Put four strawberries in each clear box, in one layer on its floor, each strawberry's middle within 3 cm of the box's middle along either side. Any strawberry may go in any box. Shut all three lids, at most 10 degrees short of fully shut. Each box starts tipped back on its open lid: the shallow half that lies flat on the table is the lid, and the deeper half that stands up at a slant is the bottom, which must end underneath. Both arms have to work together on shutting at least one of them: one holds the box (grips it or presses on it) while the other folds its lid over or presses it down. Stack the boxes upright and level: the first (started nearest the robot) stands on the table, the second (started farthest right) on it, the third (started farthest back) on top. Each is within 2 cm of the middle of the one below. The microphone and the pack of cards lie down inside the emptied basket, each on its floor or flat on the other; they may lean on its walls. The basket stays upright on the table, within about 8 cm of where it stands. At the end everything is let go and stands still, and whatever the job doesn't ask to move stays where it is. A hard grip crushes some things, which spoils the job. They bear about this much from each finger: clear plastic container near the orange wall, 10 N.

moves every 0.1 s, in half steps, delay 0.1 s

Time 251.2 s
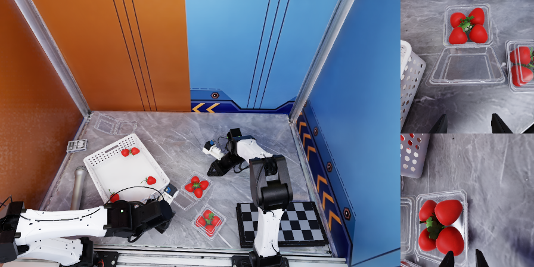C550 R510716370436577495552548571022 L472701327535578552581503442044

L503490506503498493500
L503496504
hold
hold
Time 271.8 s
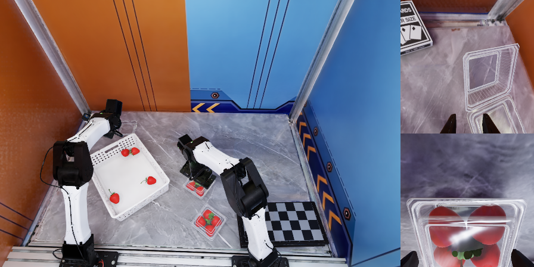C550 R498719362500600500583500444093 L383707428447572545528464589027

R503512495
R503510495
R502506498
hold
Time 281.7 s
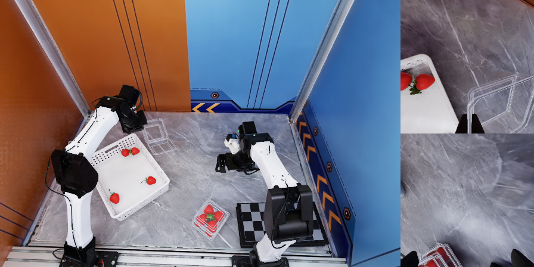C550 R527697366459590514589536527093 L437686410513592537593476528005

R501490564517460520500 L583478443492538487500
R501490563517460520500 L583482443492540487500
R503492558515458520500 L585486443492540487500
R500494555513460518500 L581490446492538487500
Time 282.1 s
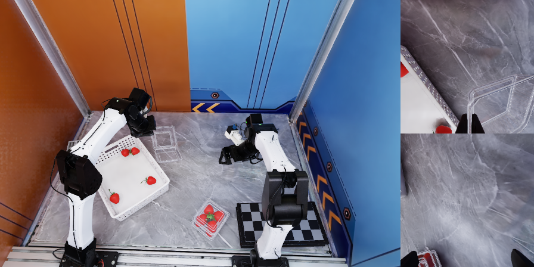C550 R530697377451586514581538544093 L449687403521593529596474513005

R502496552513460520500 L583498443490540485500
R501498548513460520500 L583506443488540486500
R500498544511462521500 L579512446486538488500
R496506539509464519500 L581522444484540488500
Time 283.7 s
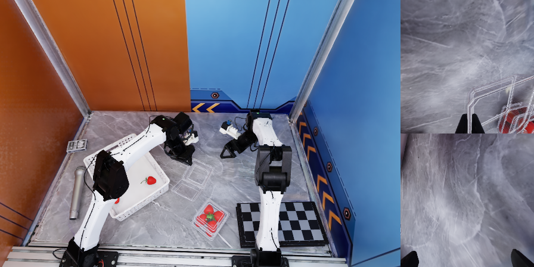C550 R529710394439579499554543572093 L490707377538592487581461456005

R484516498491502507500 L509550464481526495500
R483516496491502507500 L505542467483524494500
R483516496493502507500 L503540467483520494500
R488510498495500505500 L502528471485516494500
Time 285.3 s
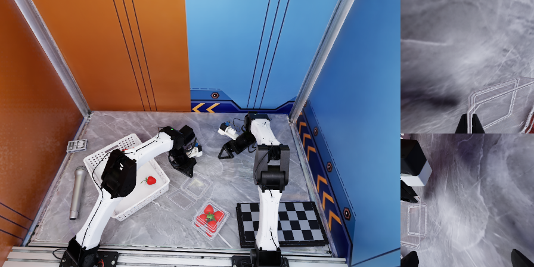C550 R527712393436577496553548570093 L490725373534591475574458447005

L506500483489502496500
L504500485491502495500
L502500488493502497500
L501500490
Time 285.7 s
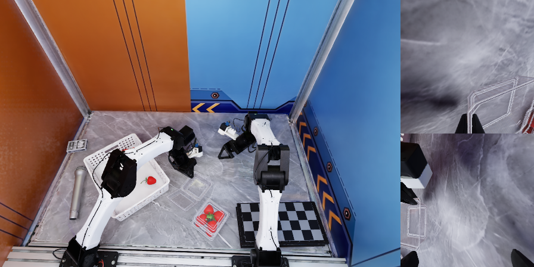C550 R527712393436577496553548570093 L490725372536589473573455448005

L499500492
L497500494
hold
hold
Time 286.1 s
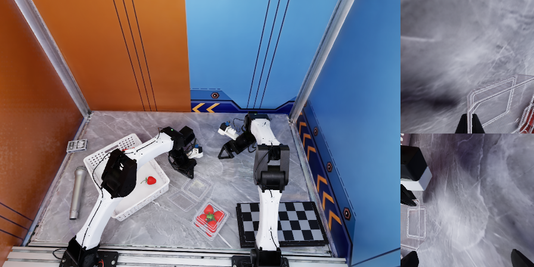C550 R527712393436577496553548570093 L490725371536589471572454448005

hold
hold
hold
L500498502500500500517
L500498502500500500517
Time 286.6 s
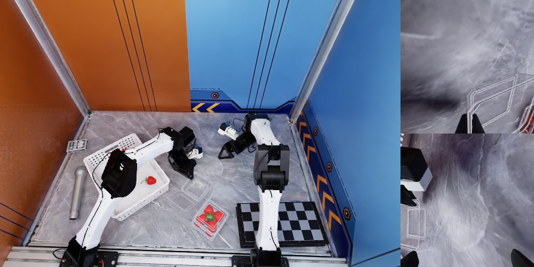C550 R527712393436577496553548570093 L490725371536589471572454449009

L500498502500500500509
L503498504
L503498504
L503498506
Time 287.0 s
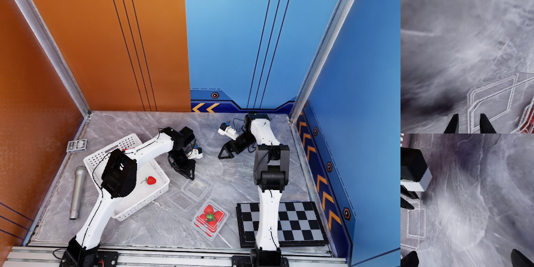C550 R527712393436577496553548570093 L490725371535589470572454449022

L503498504
L503500504
hold
hold
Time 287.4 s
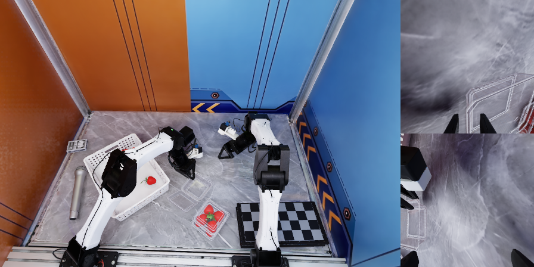C550 R527712393436577496553548570093 L490725371536589471572454449022

hold
hold
L493482505
L487466510
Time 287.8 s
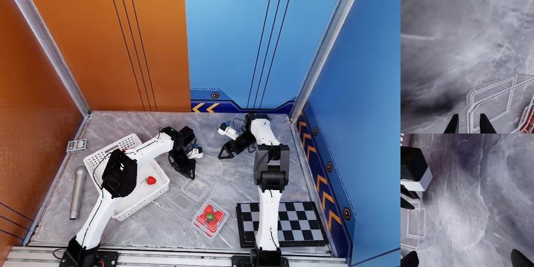C550 R527712393436577496553548570093 L490725371536589470572454449022

L486444512506498499500
L481430511508496501500
L473406510515490504500
L472368514525486502500
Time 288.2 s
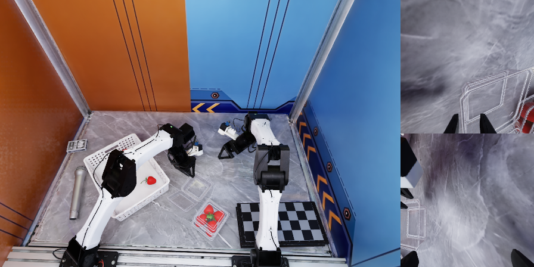C550 R527712393436577496553548570093 L490721372535589471572454448022

L447352512535480505500
L422352505540476508500
L400398494536474513500
L394446495531474516500
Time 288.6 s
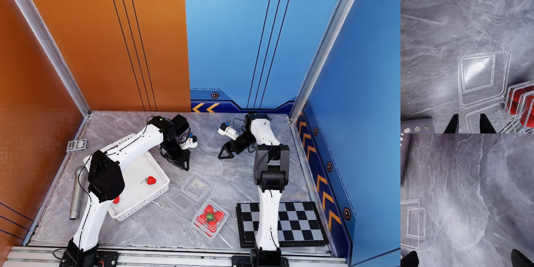C550 R527712393436577496553548570093 L483703370534593484576463447022

L399482501527476518500
L406494504527478516500
L408488504531478516500
L407478502532478513500
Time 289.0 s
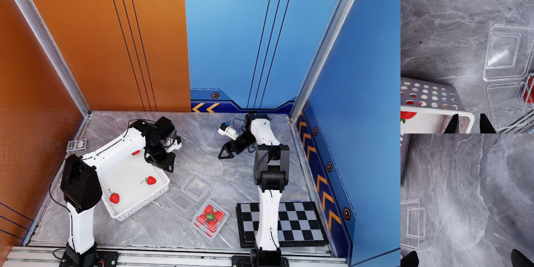C550 R527712393436577496553548570093 L467701366525597494584475452022

L408472504534478513500
L406476504534478513500
L405484502532478513500
L422508507528482512500
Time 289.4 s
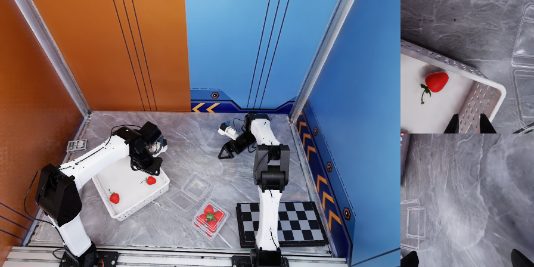C550 R527712393436577496553548570093 L453700363518598505589486456022

L444522516524484509500
L463530522521488505500
L471528524521490503500
L479508523518492501500
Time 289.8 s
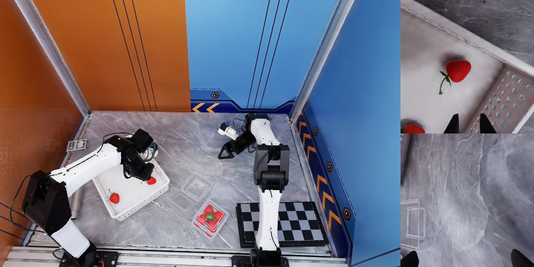C550 R527712393436577496553548570093 L445706361512599510591493460022

L487500524518492499500
L494496525518494497500
L493502519516494498500
L492506515512494498500
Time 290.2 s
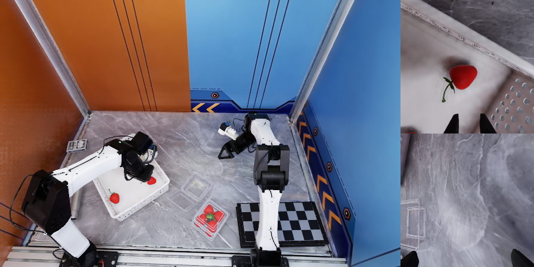C550 R527712393436577496553548570093 L444709362511599513592494461022

L492506515512494500500
L492506517512494500500
L490510516510494501500
L490508514508494501500
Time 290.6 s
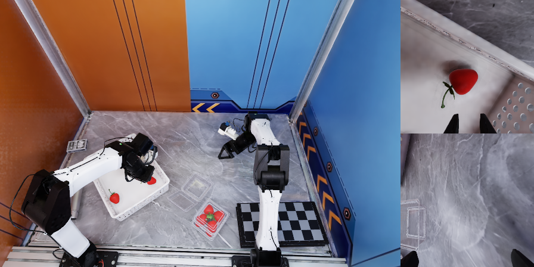C550 R527712393436577496553548570093 L445711363512598514592494461022

L490506512508494501500
L490502512508494501500
L489504510506494501500
L489502508506494501500
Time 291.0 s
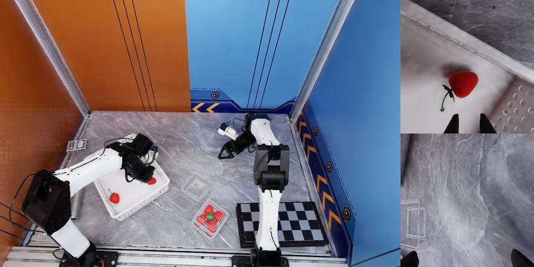C550 R527712393436577496553548570093 L445711363513598515592494460022

L489502508506494501500
L489500508506494501500
L493494507506496501500
L497490507
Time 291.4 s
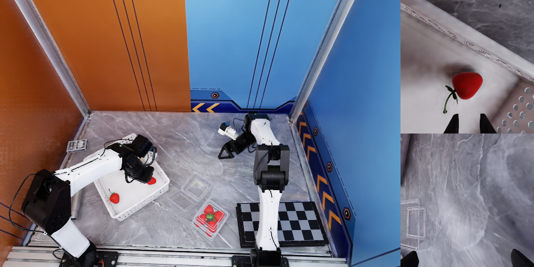C550 R527712393436577496553548570093 L444713364511598516592496462022

L498490502
L500492500
L500494500
hold
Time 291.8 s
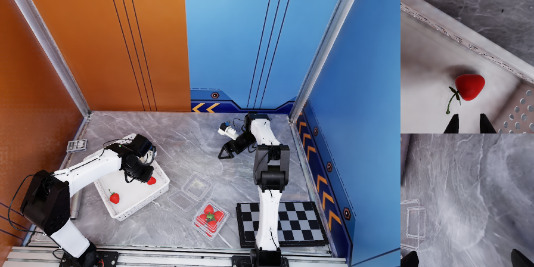C550 R527712393436577496553548570093 L443712365511598519593497463022

hold
hold
R500500500500500500460 L504516501498500500532
R500500500500500500460 L507530507498500500532
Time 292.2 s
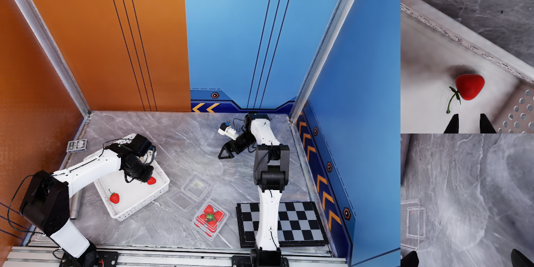C550 R527712393436577496553548570085 L443712365511598519593496463029

R500500500500500500460 L510544511498500500517
R500500500500500500468 L510554511
R500500500500500500477 L510556511
R500500500500500500492 L509550509
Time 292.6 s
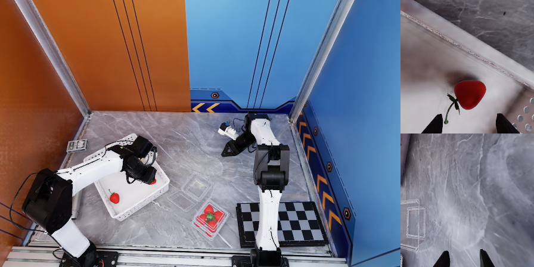C550 R527712393436577496553548570027 L444716366512597519593496463054

L507534509
L507530507
L507530505
L505536503
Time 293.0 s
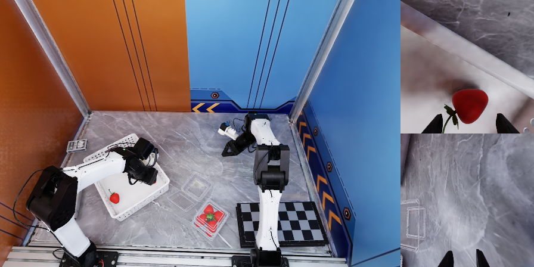C550 R527712393436577496553548570024 L445719367512597520593496463054

L504540501
L504540501
L504532501
L504526499
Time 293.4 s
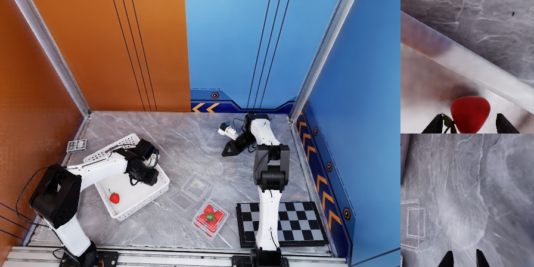C550 R527712393436577496553548570024 L445722368512597520593496463054

L502522498
L502520498
L501520496
L501520496
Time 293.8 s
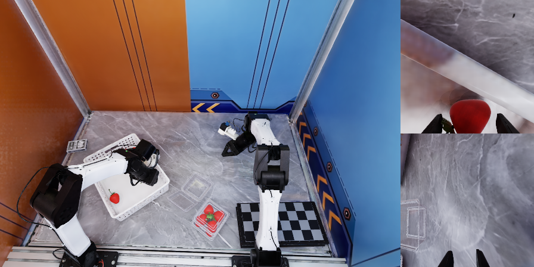C550 R527712393436577496553548570024 L445723368512597520593496463054

L501518496
L502510498
L502504500
hold
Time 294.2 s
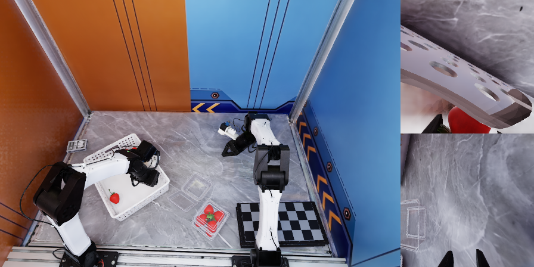C550 R527712393436577496553548570024 L445725368511598518593496463054

hold
L502500500500500500475
L502500500500500500475
L500500500500500500486
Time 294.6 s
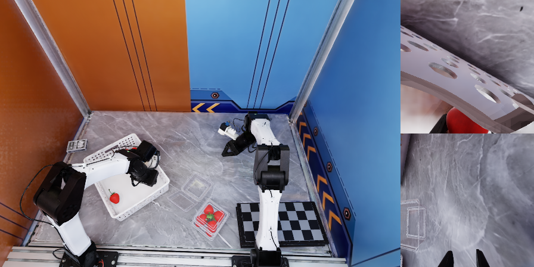C550 R527712393436577496553548570024 L445725368511598518593496463040

L500500500500500500491
L500500500500500500491
L500500500500500500491
L497480496
L495462493
L495434491498496498490
L497406492500492498490
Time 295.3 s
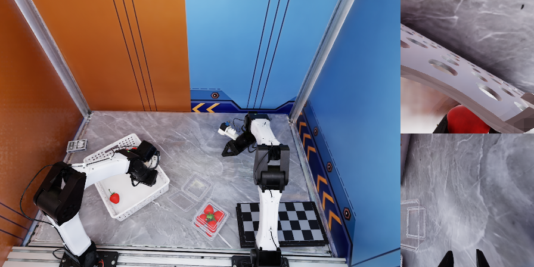C550 R527712393436577496553548570024 L445725367510598517593497463037

L501366496499486496490
L501346492497482494490
L528356482493474493490
L554380466487470494490
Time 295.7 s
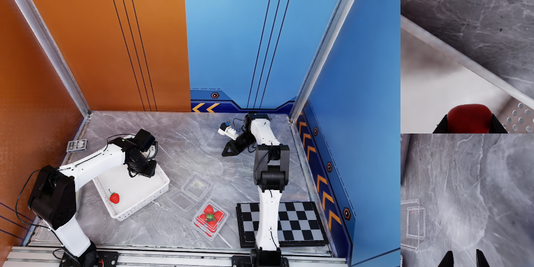C550 R527712393436577496553548570024 L446707370511597519595495470037

L574428457483472494490
L581468460481474495490
L574502465479474497490
L549506475484478498490
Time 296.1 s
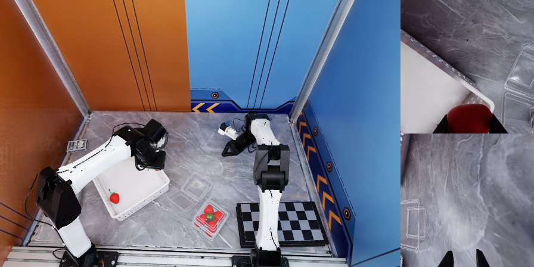C550 R527712393436577496553548570024 L460695367514597518597490480037

L556496482489478496490
L564486484493478493490
L581486488495478491490
L563490487495484493490
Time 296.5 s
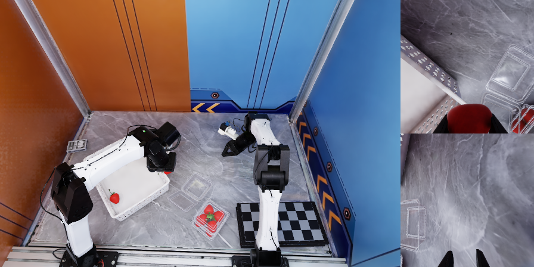C550 R527712393436577496553548570024 L470696365514598514599488490037

L560494485493482495490
L565492486491480495490
L581490488493478493490
L563494487493484495490
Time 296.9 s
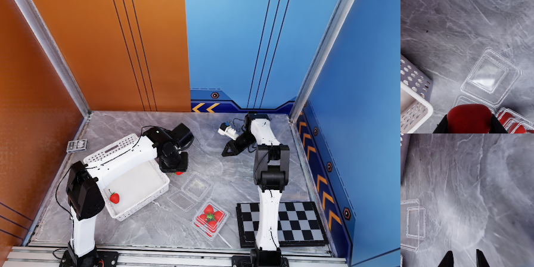C550 R527712393436577496553548570024 L482696364516598514599484498037

L558498481491484495490
L560500483491480495490
L577500487491478493490
L557502486491484495490
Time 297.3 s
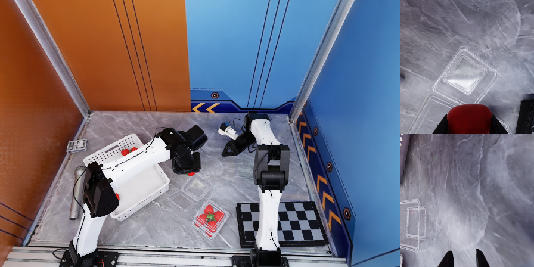C550 R527712393436577496553548570024 L494696363519597514598481506037

L536528483488488504490
L516544486487492510490
L513550492488492512490
L513548494490496512490
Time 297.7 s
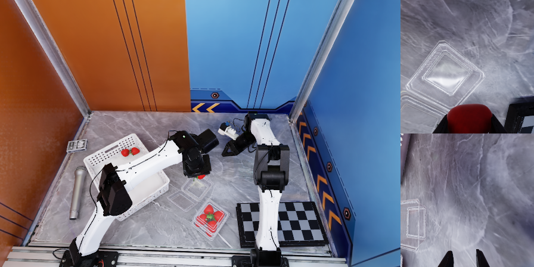C550 R527712393436577496553548570024 L502701362517598511598481512037

L507530491491496507490
L502520490493498507490
L499514490495500505490
L499516492495500505490
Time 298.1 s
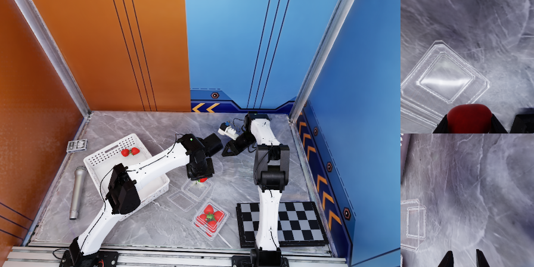C550 R527712393436577496553548570024 L503708362513599508598486515037

L499518492495500505490
L499522492495502507490
L499522492495502505490
L501518492495502505490
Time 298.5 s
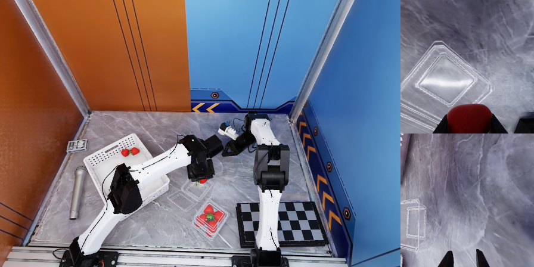C550 R527712393436577496553548570024 L503711362511599507598488515037

L501512494
L501508494
L499504492
L499498492
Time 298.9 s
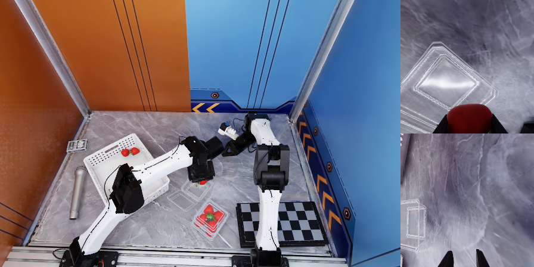C550 R527712393436577496553548570024 L503713362510599506598489515037

L499498492
L499498492
L499498492
L499498494
L499498494
L499498494
L500498498
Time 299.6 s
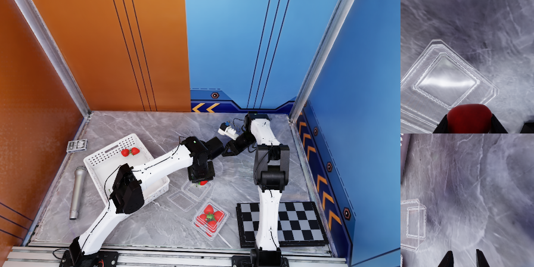C550 R527712393436577496553548570024 L503713361510599505598490515037

hold
hold
hold
hold
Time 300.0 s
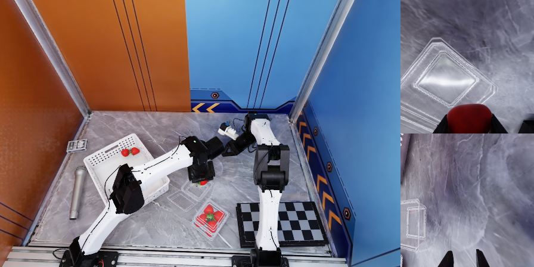C550 R527712393436577496553548570024 L503712361510599505598489515037

hold
hold
hold
hold
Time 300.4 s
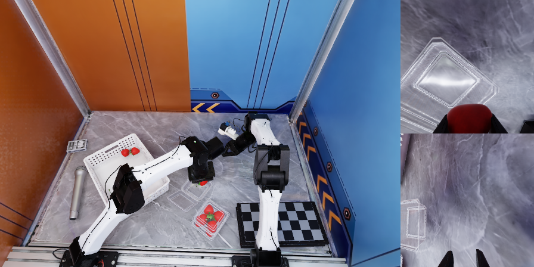C550 R527712393436577496553548570024 L503713361509599504598490515037

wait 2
L500516502
L502530502
L502542502
L502532502
L505524505
